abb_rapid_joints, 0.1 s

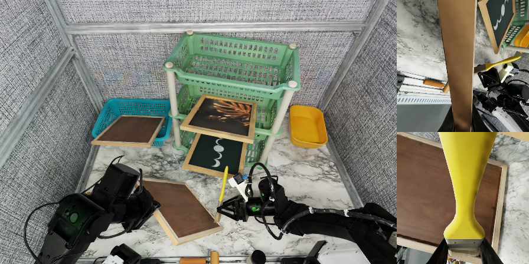R joints 42 77 19 33 -38 35, 176 -9 114, 12 93 -35, 60 -35 -72, 37. L joints -31 44 69 -82 11 -73, 120 198 262, 35 -44 -83, 52 -65 56, 14. Camera -127 70 893, 64 0 -77, -1 -100 -1
T_ROB_R: MoveAbsJ [42.1,77.1,19.0,33.1,-38.1,34.8], vmax, fine, tool0;
T_ROB_R: g_MoveTo 37.2;
T_ROB_L: MoveAbsJ [-30.7,44.4,68.7,-81.5,10.9,-72.7], vmax, fine, tool0;
T_ROB_L: g_MoveTo 14.1;

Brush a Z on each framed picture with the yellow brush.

T_ROB_R: MoveAbsJ [39.8,74.7,21.2,28.8,-41.6,32.9], vmax, fine, tool0;
T_ROB_R: g_MoveTo 0.0;
T_ROB_L: MoveAbsJ [-30.6,44.4,71.0,-82.0,11.0,-72.8], vmax, fine, tool0;
T_ROB_L: g_MoveTo 0.0;
